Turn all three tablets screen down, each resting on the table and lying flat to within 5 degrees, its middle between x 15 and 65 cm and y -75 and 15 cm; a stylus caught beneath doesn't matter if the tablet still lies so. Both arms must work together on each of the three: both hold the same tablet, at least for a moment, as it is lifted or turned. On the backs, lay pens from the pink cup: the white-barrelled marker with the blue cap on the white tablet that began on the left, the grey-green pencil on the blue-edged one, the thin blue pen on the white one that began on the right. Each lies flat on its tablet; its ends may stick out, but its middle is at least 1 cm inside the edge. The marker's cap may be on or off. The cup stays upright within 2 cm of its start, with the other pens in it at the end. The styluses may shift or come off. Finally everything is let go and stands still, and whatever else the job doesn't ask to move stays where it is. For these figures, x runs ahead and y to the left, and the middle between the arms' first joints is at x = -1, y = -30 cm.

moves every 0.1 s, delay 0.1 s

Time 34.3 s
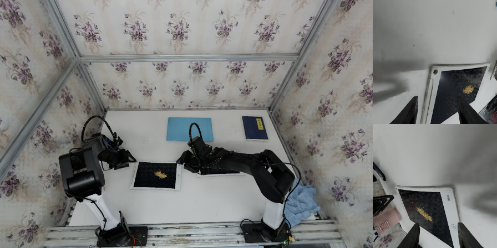C550 R496710359438576522571565475047 L435713362557580518579441516046

R498516497500498497500 L506508495495500496500
R498516496500498497500 L506508495495500496500
R499514496500498497500 L505506496496500496500
R499508498 L504503496497500497500
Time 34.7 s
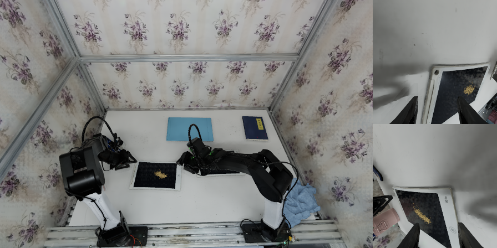C550 R496713358440577521573564475047 L435715362558580516578440517046

L503501497
R499499502 L503500497
R499499501 L502500498
L501500498
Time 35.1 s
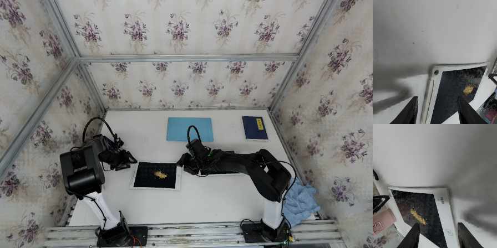C550 R496714358440577521574563477047 L436715361559579515577439518046

hold
hold
hold
hold
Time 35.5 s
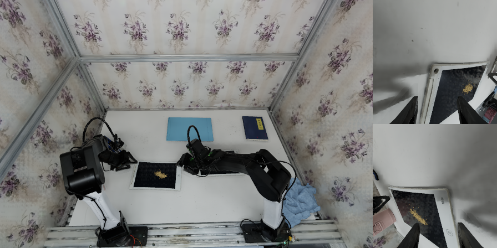C550 R495714358440577521574563477046 L436715361560579515577438519046

R500503502 L501501501
R501506504 L503502502
R501510504 L502506502
R501511504 L501511503
R500512502 L501511503
R500513501499501500500 L501509504
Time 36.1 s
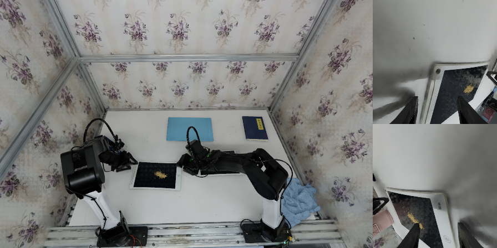C550 R495717359440577521574563477046 L437717360560579514576438520046

R499513500 L504507504
R498514499497501499500 L506507503502499502500
R494513498497501500500 L511507501501500501500
R489513497497500500500 L513507499499501501500
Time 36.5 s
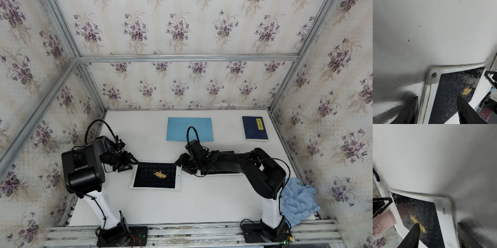C550 R493717361438575523572567479046 L439717361562577516574436520046

R488512495497499501500 L514506497498502500500
R485512495498498502500 L516506495498503499500
R485511493498498503500 L517505494498503498500
R485510492498497503500 L518505494498504497500
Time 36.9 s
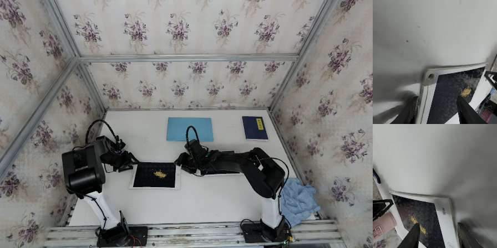C550 R493717362438575524572566479046 L439717361561577516574436521046

R485508491497497503500 L519503493497504497500
R485507491497497503500 L519502493497504497500
R486503491497497502500 L519500493497504497500
R486499490497497502500 L519498492497504496500
R486493490497497502500 L519495492497504496500
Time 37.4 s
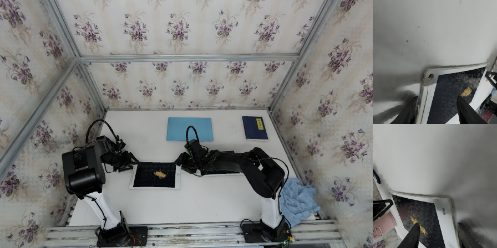C550 R493717362439575524572566479046 L439717361561578516575437521046

R486487490497497503500 L520492491497503495500
R482478490498496505500 L522486490496503494500
R478468490499496508500 L524480489496503492500
R478462490499496509500 L522475489496503492500
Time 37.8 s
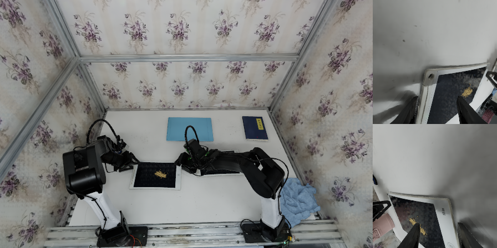C550 R493717361441577524574563477046 L440717361560578515575438521046

R477457490500496510500 L520471490498503493500
R475454491502495511500 L519469494499502493500
R473451493503495513500 L517470497501502494500
R473451501504495514500 L516475505501502494500
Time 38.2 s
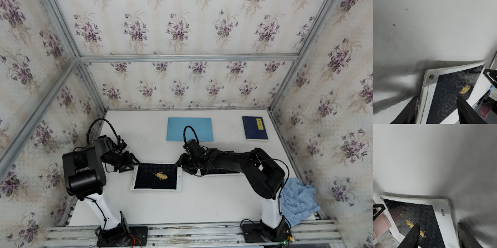C550 R494717359445581520577559475046 L441714359561578512575438522046

R473452508505495515500 L517479511501502494500
R473453517505495515500 L517481519501502494500
R475455524505496515500 L518486522500502493500
R476459529505496515500 L519490523498502492500
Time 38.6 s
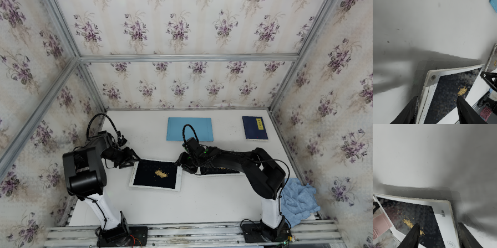C550 R494713362445581521577559475046 L441711365560579514576438519046

R476466528504495514500 L521491521497502492500
R477472526503494513500 L522489521497502492500
R477473524503494513500 L523487522497503492500
R476473524503494513500 L523487522497503492500
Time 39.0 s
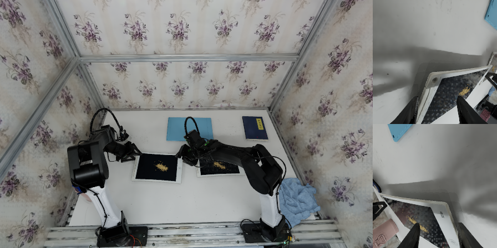C550 R495712371445580523576560474046 L442712374560579513576438519046

R476473524503494513500 L523488522497503492500
R476473523503493512500 L523489521497503492500
R477473523503493512500 L524488520497503492500
R477473523502493512500 L525488520497503492500
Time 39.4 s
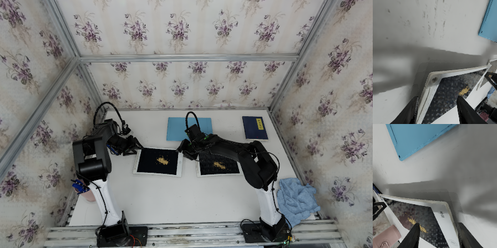C550 R495712380445580524576560473046 L442712383561579512576438519046

R477473522502493512500 L525488520497503492500
R477474522502493512500 L526488521497504492500
R477475520502493512500 L527489520497504492500
R477475520502493512500 L527489520497504492500
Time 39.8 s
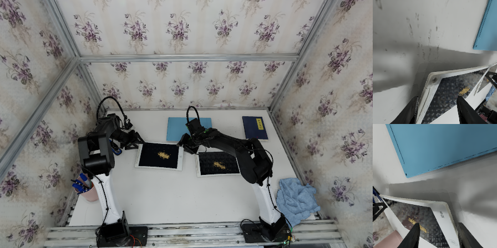C550 R496712388446580525575560473046 L443712390561579512577438518046

R477476519501493512500 L527488519496504492500
R477476520502494512500 L528488519496504492500
R477476520502494512500 L528488519497504492500
R477476517502493512500 L528489516498504493500
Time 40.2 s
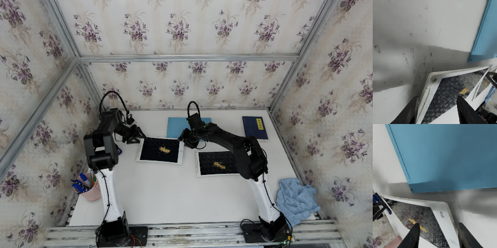C550 R497712397446580526575560472046 L443712401561579511577438517046

R475475516503493513500 L527489515499504493500
R476482510503493512500 L525495511500503494500
R478490506503494511500 L522501507500503495500
R481498501501494509500 L518506503500503496500
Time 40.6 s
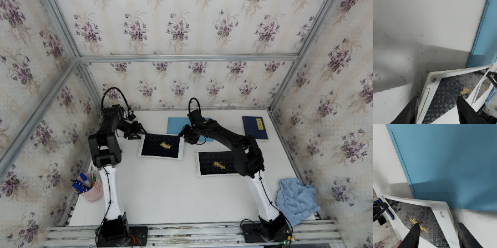C550 R497712402446579527574561472046 L444712406561579511577438516046

R484503501501495508500 L514508504501503497500
R489504500501496507500 L510507503501503499500
R494503500500497506500 L506506502501503500500
R503502499500497506500 L497503503
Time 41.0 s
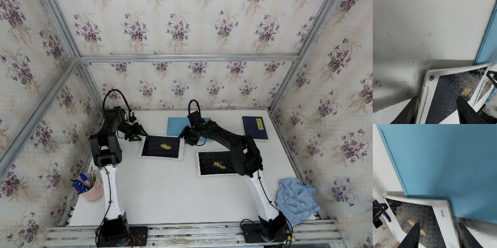C550 R497716403445580527574560472046 L444716405561579510577438517046

R509501499500498505500 L490502505502502500500
R513499499500498504500 L486501506
R510500492498499502500 L490500505503501501500
R509501488 L491498504505500502500
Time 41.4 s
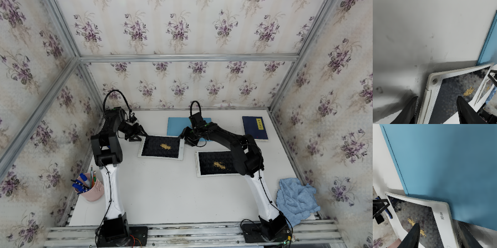C550 R497717402441576526572565475046 L443717406562578508577438516046

R508502485497502499500 L493499504505500502500
R508503484496502498500 L494500504505500502500
R509505486495502497500 L495502503504500503500
R509508489494502497500 L495505502503501504500
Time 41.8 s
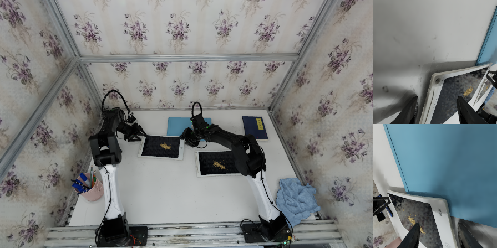C550 R497717401439575528571566477046 L443717406563577510575436516046

R509509489494502497500 L495505502503501504500
R509511488493502497500 L495507501502501504500
R509514488493502496500 L495509501501501504500
R509514488493502496500 L495509501501501504500
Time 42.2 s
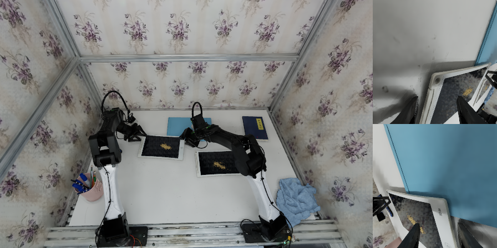C550 R497717401439574528571567477046 L443717406564576511575436516046

R509514488493502496500 L494509501501501505500
R509513488493502496500 L494509501501501505500
R509513488493502496500 L495509501501501505500
R509513488493502496500 L494509501501501505500
R509513488493502496500 L494509501501501505500
R509513488493501496500 L494509501501501505500
R508512489494501496500 L495509501501501504500
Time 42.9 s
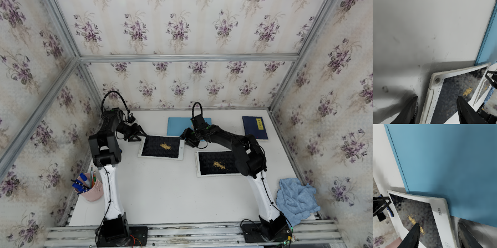C550 R498717401439574528571567476046 L443717406564576511575435516046

R507512491494501497500 L495508501501501504500
R506511492495500497500 L495508501501501504500
R505511493495500497500 L495508501501501504500
R505511494496500497500 L495508501501501504500
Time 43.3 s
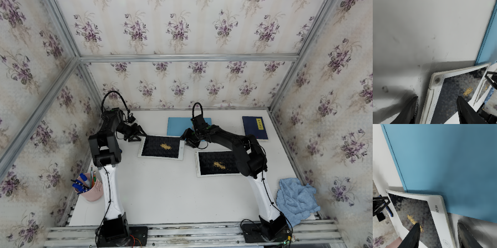C550 R498717400440575528571566475046 L443717406564576511575435516046

R505510494496500498500 L495508501501501504500
R504511494496500498500 L496508501501500504500
R504511494496500498500 L496508501501500504500
R504511494496500498500 L495509501500500504500
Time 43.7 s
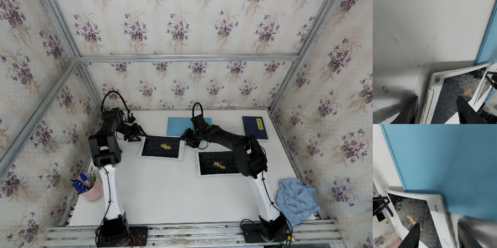C550 R498717400440575527571566474046 L443717406564576511575435515046

R504511495496500498500 L495508501500500504500
R504511494496500498500 L495508501500500504500
R504511494496500498500 L495508501500500504500
R504510495496500498500 L495508501500500504500
R504511494496500498500 L496508501500500504500
R504511494496500498500 L496508500499500503500
R501515496496498497500 L499510503500498503500
R498519497496497497500 L502512505501496503500
R495518498496497497500 L505512503500497503500
